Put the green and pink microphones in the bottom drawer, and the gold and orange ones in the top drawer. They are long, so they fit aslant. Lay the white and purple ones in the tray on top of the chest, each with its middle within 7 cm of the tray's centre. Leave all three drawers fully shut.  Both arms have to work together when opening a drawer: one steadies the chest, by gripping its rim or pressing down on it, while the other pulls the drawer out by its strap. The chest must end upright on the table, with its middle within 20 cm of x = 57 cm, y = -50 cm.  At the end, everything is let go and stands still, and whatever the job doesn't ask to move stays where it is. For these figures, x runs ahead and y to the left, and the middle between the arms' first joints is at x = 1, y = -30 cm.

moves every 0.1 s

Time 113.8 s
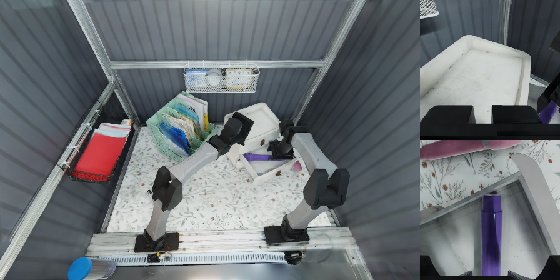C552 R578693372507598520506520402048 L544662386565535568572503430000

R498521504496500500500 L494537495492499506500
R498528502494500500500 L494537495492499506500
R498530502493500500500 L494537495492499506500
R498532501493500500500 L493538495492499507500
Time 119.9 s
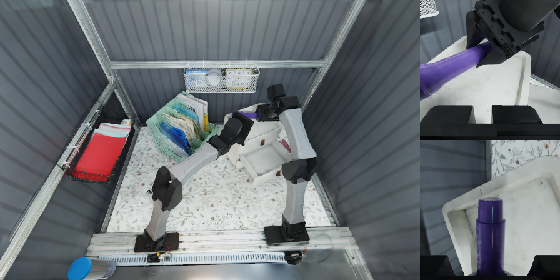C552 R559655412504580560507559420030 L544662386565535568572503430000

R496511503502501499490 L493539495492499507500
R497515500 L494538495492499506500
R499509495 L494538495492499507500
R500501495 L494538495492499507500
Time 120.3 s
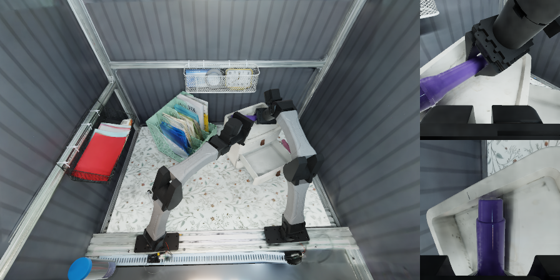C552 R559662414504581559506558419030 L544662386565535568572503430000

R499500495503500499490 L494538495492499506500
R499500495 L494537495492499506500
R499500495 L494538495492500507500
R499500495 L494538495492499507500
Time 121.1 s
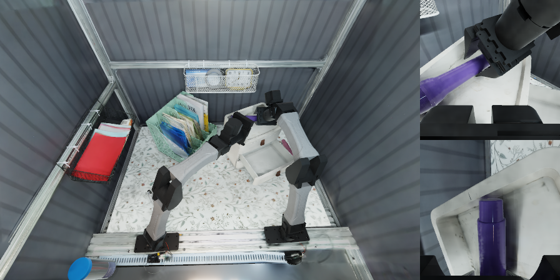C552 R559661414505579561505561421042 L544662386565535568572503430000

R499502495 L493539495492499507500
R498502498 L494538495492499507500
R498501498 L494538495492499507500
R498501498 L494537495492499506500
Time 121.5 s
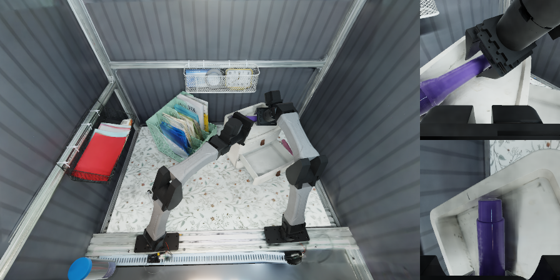C552 R559661413506579561506561421041 L544662386565535568572503430000

R498501498 L494537495492500506500
R498501499 L494538495492499506500
R498501499 L494538495492499507500
R498501499 L493539495492499507500
R498501499 L494538495492499506500
R498501499 L494538495492499506500
R498501499 L493539495492499507500
L493539495492499507500
R499495498500499500516 L494539495492499507500
R500490496500500500516 L494538495492499507500
R500479492500500500510 L494538495492499507500
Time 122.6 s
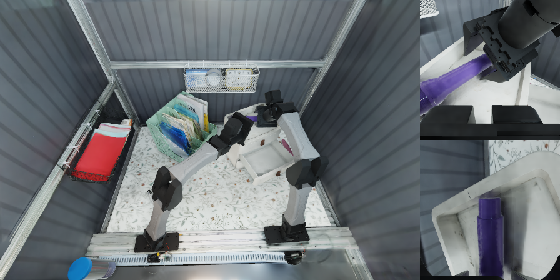C552 R559660411506580559506559420057 L544662386565535568572503430000

R501471490501500500500 L494538495492500506500
R509465484507492496489 L494537495492500506500
R518468478509485491489 L494538495492499507500
R529485461506475484500 L493538495492499507500
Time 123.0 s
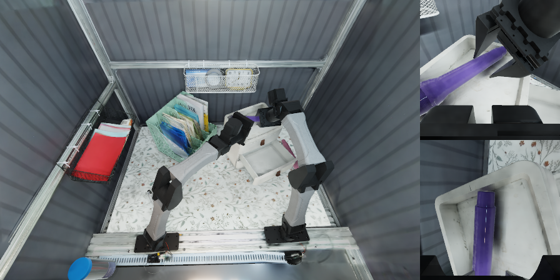C552 R560654402504580560519558421044 L544662386565535568572503430000

R537493452506469480500 L494537495492499506500
R542504449506463478500 L494537495492499506500
R540513449505459478500 L494538495492499507500
R536522452505455479500 L494538495492499507500
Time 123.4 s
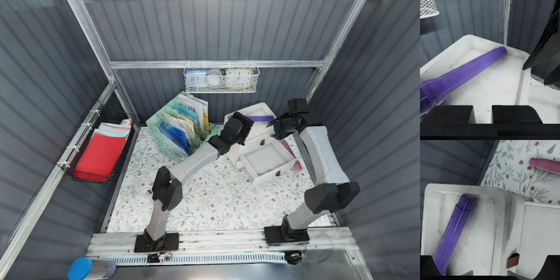C552 R572657383498579561556552435046 L544662386565535568572503430000

R533526453506453481500 L494537495492499506500
R531528454507451482500 L494537495492499506500
R530528454508451482500 L494537495492499506500
R526530456512451481500 L494538495492499506500
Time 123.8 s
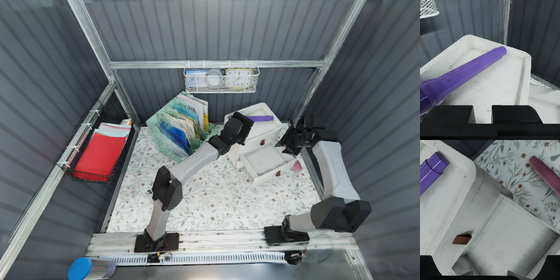C552 R582669364482581557586541469046 L544662386565535568572503430000

R523533457515452480500 L494538495492499507500
R518537458518455477500 L493539495492499507500
R515539461522457475500 L494538495492499506500
R513541463523460474500 L494538495492499506500
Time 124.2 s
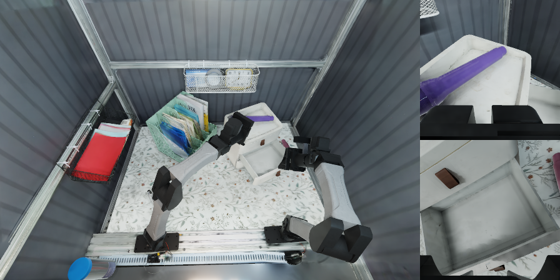C552 R585684346472577557596523515046 L544662386565535568572503430000

R513543465524462474500 L494539495492499507500
R509543482519472480500 L494539495492499507500
R505543499514480485500 L493538495492499507500
R499528518508489492500 L494538495492500507500
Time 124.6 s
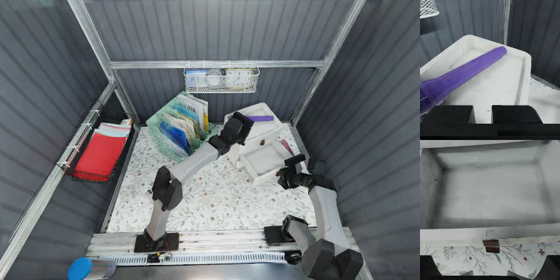C552 R586700338469571563589500545046 L544662386565535568572503430000

R494515525503496496500 L494538495492500506500
R491502531 L494537495492499506500
R493500530499504500500 L494538495492499507500
R492497538503507503500 L493539495492499507500
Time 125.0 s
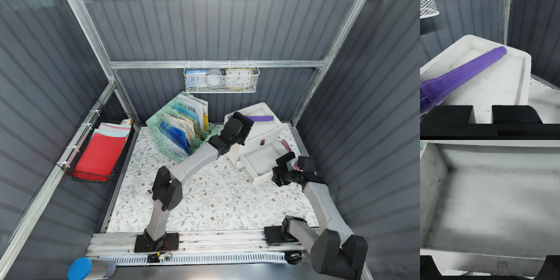C552 R581704345465571561585497552046 L544662386565535568572503430000

R490492549509507504500 L494538495492499506500
R485490555513507507500 L494538495492499506500
R483493554512507508500 L493539495492499507500
R481497551511507510500 L493539495492499507500
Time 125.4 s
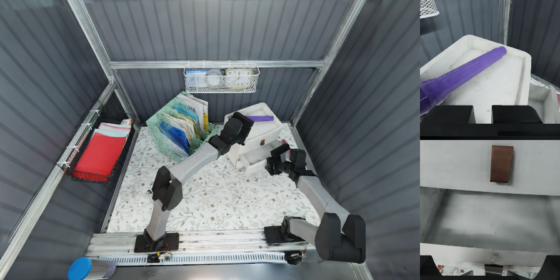C552 R574701363462557573586492551046 L544662386565535568572503430000

R481501549510506510500 L493538495492499507500
R484503541507506509500 L494539495492499507500
R487503535504505508500 L494538495492499506500
R492503527500505506500 L494538495492499506500
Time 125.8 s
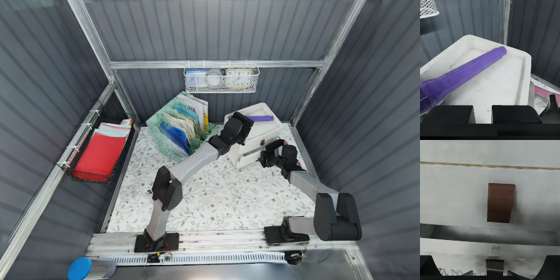C552 R567702375459547578587493549046 L544662386565535568572503430000

R495501524499505504500 L494539495492499507500
R497493527501505503500 L493539495492499507500
R497486532504505502500 L494538495492499507500
R499485529504505502500 L494538495492500507500
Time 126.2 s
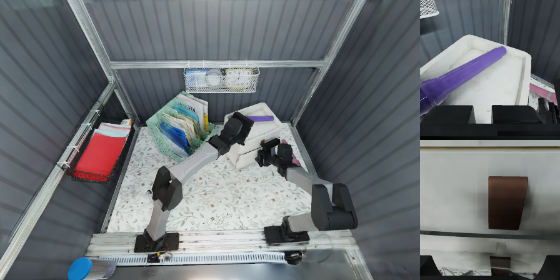C552 R565705377459550576587497549046 L544662386565535568572503430000

R502485524505505501500 L494538495492500506500
R504485520505504501500 L494537495492499506500
R504486520505504502500 L493539495492499507500
R504486519505504502500 L493538495492499507500
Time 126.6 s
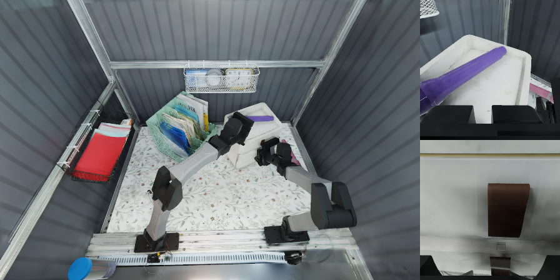C552 R564705378459549577587496549046 L544662386565535568572503430000

R504486519504504502500 L493538495492499507500
R504488515503504501500 L494538495492499506500
R504492510502503501500 L494538495492499506500
R504497505 L493539495492499507500
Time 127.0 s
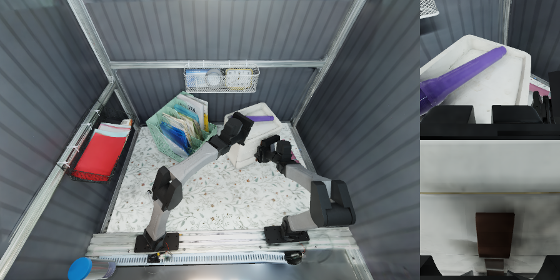C552 R564702382460547579588497547046 L544662386565535568572503430000

R503498505 L493538495492499507500
R502498504 L493538495492499507500
R507493491 L494538495492499506500
R514489479 L494538495492499506500
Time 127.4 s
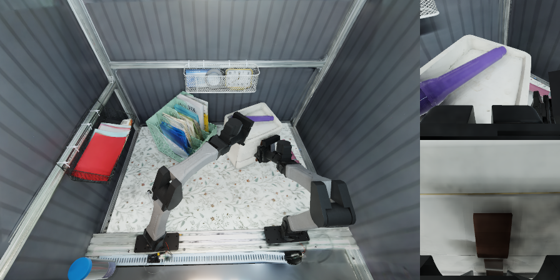C552 R565701381461547579589497546046 L544662386565535568572503430000

R521501465504500500500 L493539495492499507500
R522519453506499501500 L493539495492499507500
R508543463501497501500 L494538495492499507500
R495553480496496501500 L494538495492499507500
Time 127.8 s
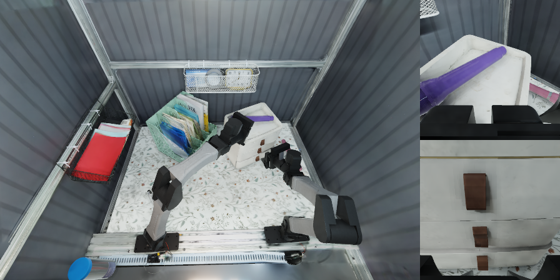C552 R573702375464537586591493541046 L544662386565535568572503430000

R492539490495496501500 L494538495492499506500
R492531486493496501500 L494537495492500506500
R493520483494496501500 L494538495492500507500
R493515485496496501500 L493538495492499507500
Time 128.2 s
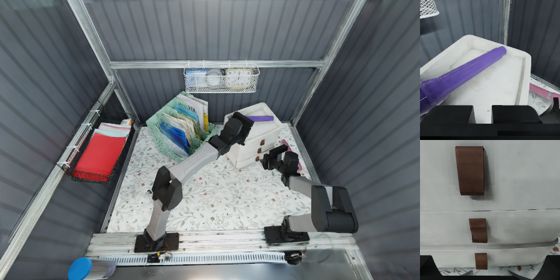C552 R573707376464538585591493542046 L544662386565535568572503430000

R493516485495496501500 L494538495492499506500
R493516485495497500500 L494537495492499506500
R494513487496497500500 L493539495492499507500
R496508491497498500500 L493539495492499507500
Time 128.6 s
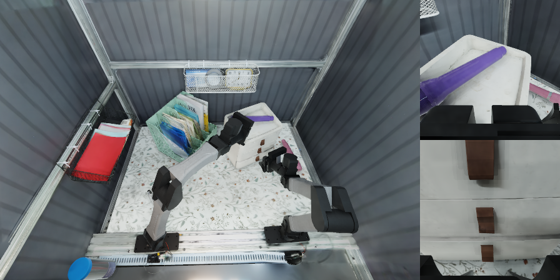C552 R571710373462541583590496544046 L544662386565535568572503430000

R499504496 L493538495492499507500
R499500499 L494538495492499507500
R500499499 L494538495492499506500
L494537495492499506500
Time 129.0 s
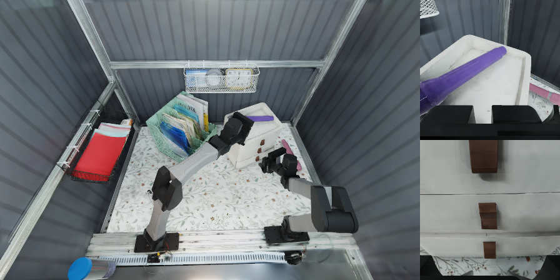C552 R571711372461541582590496544046 L544662386565535568572503430000

L494539495492499507500
L493538495492499507500
L494538495492499507500
L494538495492499506500
L494537495492499506500
L494538495492500507500
L494538495492499507500
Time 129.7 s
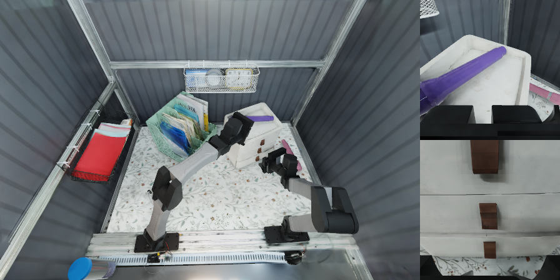C552 R571710372461541582589496544046 L544662386565535568572503430000

L494537495492499506500
L494537495492499506500
R496503508 L494538495492499506500
R492506515 L494538495492499507500
R490509522 L493539495492499507500
R491509528 L494538495492499506500
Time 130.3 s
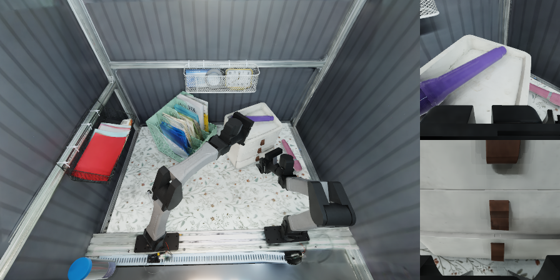C552 R567714373458543580588496548046 L544662386565535568572503430000

R494502531501504500500 L494538495492499506500
R496499530502504500500 L493539495492499507500
R499498523502504501500 L493539495492499507500
R502498517502504501500 L494539495492499507500
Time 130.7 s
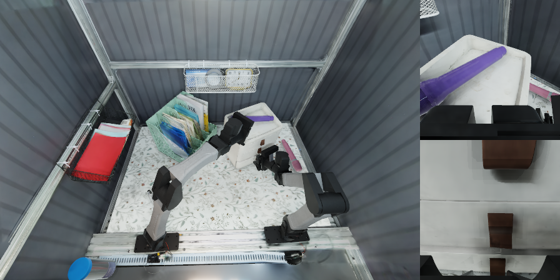C552 R565716378459543581588496547046 L544662386565535568572503430000

R502497514501503501500 L494538495492499507500
R502496513501503501500 L494538495492499507500
R502496512501503501460 L494538495492500506500
R502497512501503501460 L494537495492500506500
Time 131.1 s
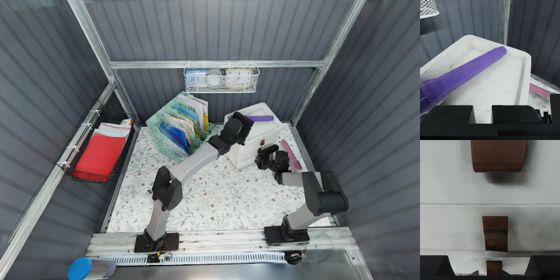C552 R566716380461543582589495545024 L544662386565535568572503430000

R501497509501502501469 L494538495492499507500
R497497505501500502483 L494539495492499507500
R498497504501500502483 L494537495492499506500
R499497503500500502483 L494538495492499506500
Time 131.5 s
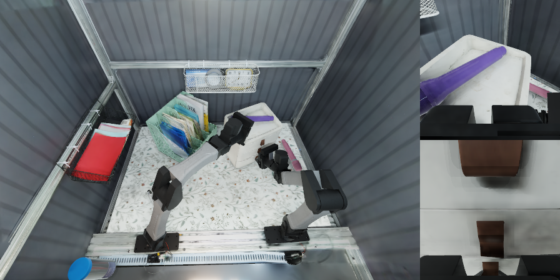C552 R566716381462542582589494544017 L544662386565535568572503430000

R499497502 L494538495492499507500
R500497501 L493539495492499507500
R500497501 L494538495492499506500
R500497501 L494538495492499506500
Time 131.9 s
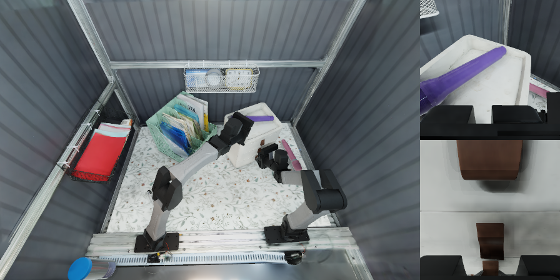C552 R566715381462542582589494545017 L544662386565535568572503430000

R499497501 L493539495492499507500
R499497500 L494539495492499507500
R499497500 L493539495492499507500
R499498500 L494538495492499507500
R499498500 L494538495492500507500
R499498500 L494538495492500506500
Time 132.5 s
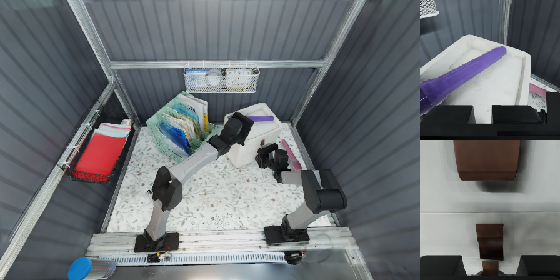C552 R566715381462542582590495544017 L544662386565535568572503430000

R498498500 L494537495492499506500
R498498500 L493538495492499507500
R499498500 L493538495492499507500
R499498500 L494538495492499506500
R499498500 L494537495492499506500
R499498500 L493538495492499507500
L493538495492499507500
L494538495492499506500
R499498500 L494538495492499506500
L493538495492499507500
L493538495492499507500
L494538495492499507500
L494538495492499506500
L494537495492499506500
L494538495492499507500
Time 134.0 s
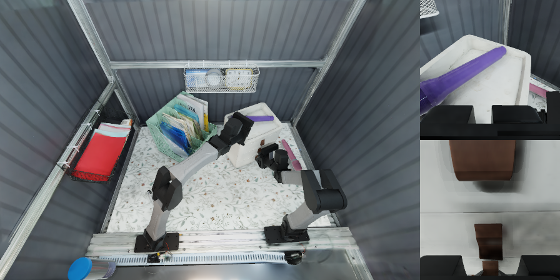C552 R566715381462542582590496544017 L544662386565535568572503430000

R504497491498500498490 L494538495492499507500
R509496481494500497490 L494538495492499506500
R515496469490500494490 L494537495492500506500
R518504460486499492490 L494538495492500507500
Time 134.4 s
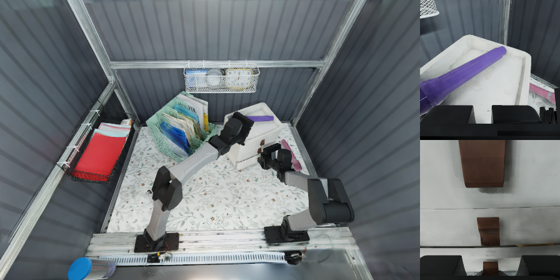C552 R569712375464550579590497544017 L544662386565535568572503430000

R520505455484498491490 L493538495492499507500
R521505454483498490490 L494537495492499506500
R521504455483498490490 L494537495492499506500
R522504455483498490490 L494538495492499506500
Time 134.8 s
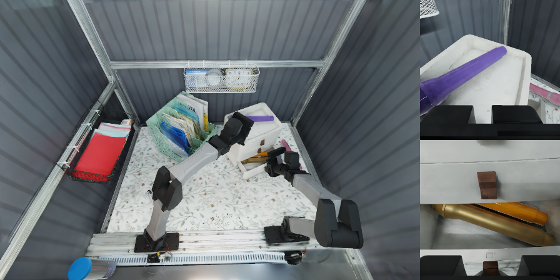C552 R577712359470568566590498544017 L544662386565535568572503430000

R521505458485498490490 L494539495492499507500
R520505460486497491490 L494538495492499507500
R517505468490496493490 L494538496492499506500
R515505473493496494490 L495538496492499506500
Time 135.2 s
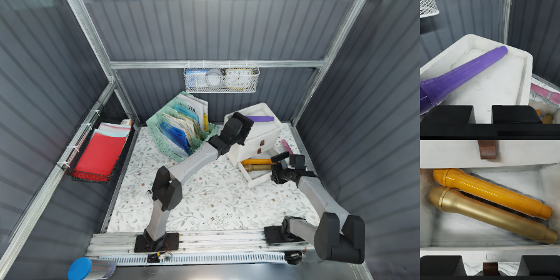C552 R582712346474579556590499544017 L544662386564535568572503430000

R510505484497496495490 L495538496492499506500
R507506491498496496490 L495538496492499506500
R505508494498496496490 L495538496492499506500
R505508495498496496490 L495538496492499506500
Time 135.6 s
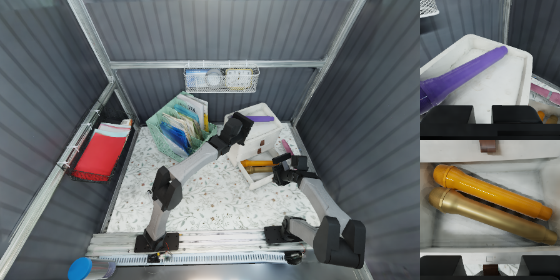C552 R583711344474580555590499544017 L544662386564535568572503430000

R505508495498496496490 L495538496492499506500
R505507495498496496490 L495538496492499506500
R504507495498496496490 L495538496492499506500
R504507496499497496490 L495538496492499506500
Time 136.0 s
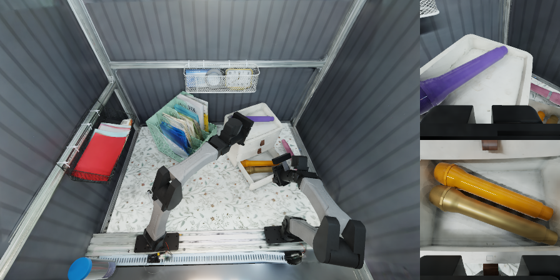C552 R583712344474580554589498546017 L544662386564535568572503430000

R503506497499498497490 L495538496492499506500
R503506497498499498490 L495538496492499506500
R503506497 L495538496492499506500
R503506497 L495538496492499506500
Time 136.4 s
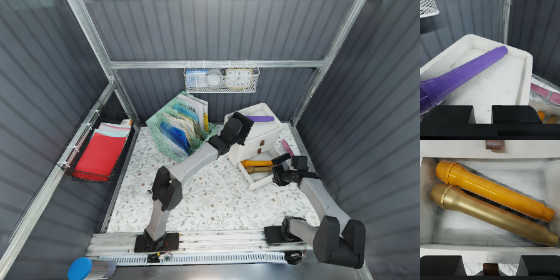C552 R583712343473580554588497548017 L544662386564535568572503430000

R503505497 L495538496492499506500
R503505498 L495538496492499506500
R502503498 L495538496492499506500
R502503499 L494538496492499506500
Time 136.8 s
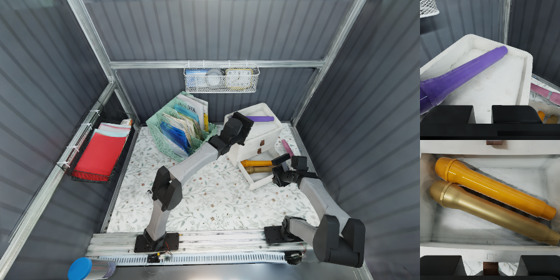C552 R583713343473581553588497548017 L544662386564535568572503430000

R502502499 L495538496492499506500
R502501499 L494538496492499506500
L495538496492499506500
L495538496492499506500
L494538496492499506500
R500494501500501500527 L494538496492499506500
R499487503500501500527 L495538496492499506500
R497470506500505501524 L495538496492499506500
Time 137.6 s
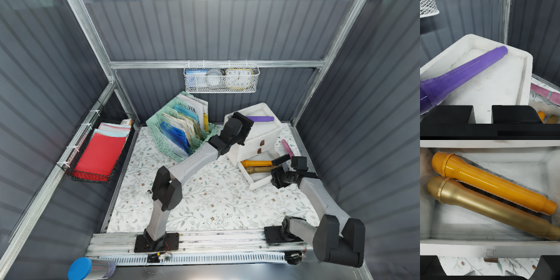C552 R584713341475583550589499546042 L544662386564535568572503430000

R494452512503509503500 L495538496492499506500
R490452521506521507500 L494538496492499506500
R485462522506531511500 L495538496492499506500
R482476518503539514500 L495538496492499506500
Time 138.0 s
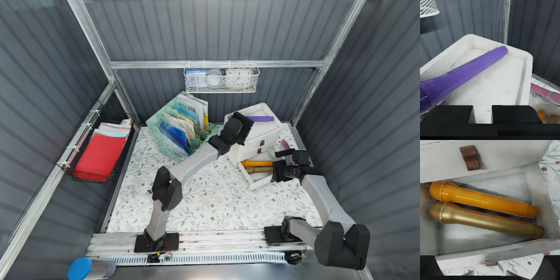C552 R582703346482581556596503526043 L544662386564535568572503430000

R483481518502544516500 L495538496492499506500
R484481519502546517500 L495538496492499506500
R485481519503547517500 L494538496492499506500
R485480520503548517500 L495538496492499506500
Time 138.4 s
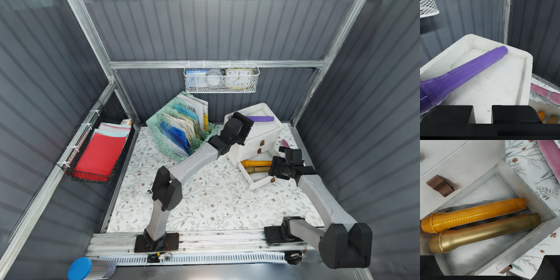C552 R578701350498580559597516482043 L544662386564535568572503430000

R485481521504548517500 L495538496492499506500
R485482522504549517500 L495538496492499506500
R485484520503549517500 L495538496492499506500
R485484521504549517500 L495538496492499506500
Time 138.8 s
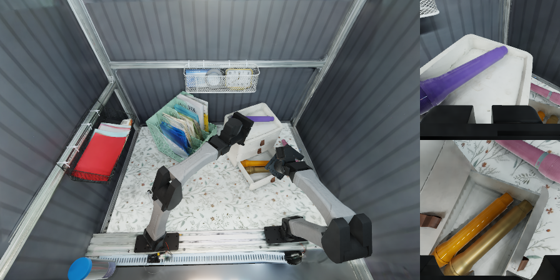C552 R575700354515582555575527440043 L544662386564535568572503430000

R485482522505549517500 L495538496492499506500
R484484523506549517500 L495538496492499506500
R483485524506549517500 L494538496492499506500
R483500522505543515500 L495538496492499506500
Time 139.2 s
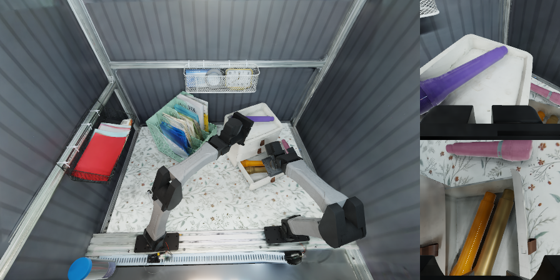C552 R573699358530585543536532412043 L544662386564535568572503430000

R484513521504536513500 L495538496492499506500
R488527514502523509500 L495538496492499506500
R490534509500513506500 L495538496492499506500
R492525503499505503500 L495538496492499506500
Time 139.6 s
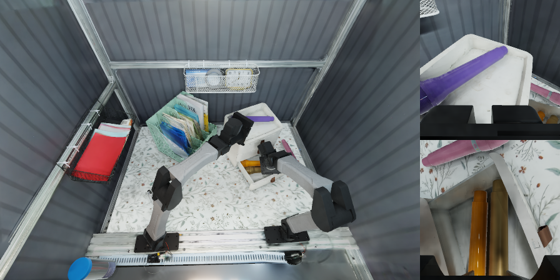C552 R572708363534587537510536407043 L544662386564535568572503430000

R494517495497501501500 L495538496492499506500
R493505497 L495538496492499506500
R492501499 L495538496492499506500
R492502498 L495538496492499506500
